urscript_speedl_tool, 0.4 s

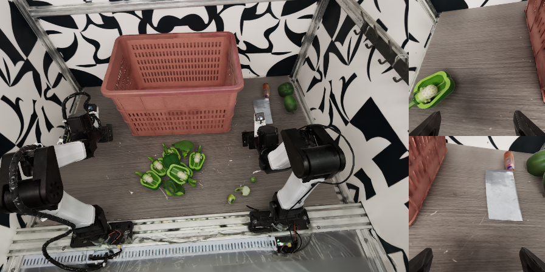R 211 783 562, 1 46 89, 99 -13 6, 94. L -450 744 554, -22 60 77, 97 18 13, 80. Camera 841, -1 82 57, 100 2 0

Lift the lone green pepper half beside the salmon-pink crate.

speedl(in_tool([0.000, 0.000, 0.000, 0.00, 0.00, 0.00]), a=5) # right
rq_move(0) # right
speedl(in_tool([0.027, -0.052, 0.014, -0.09, -0.51, 0.54]), a=5) # left
rq_move(39) # left
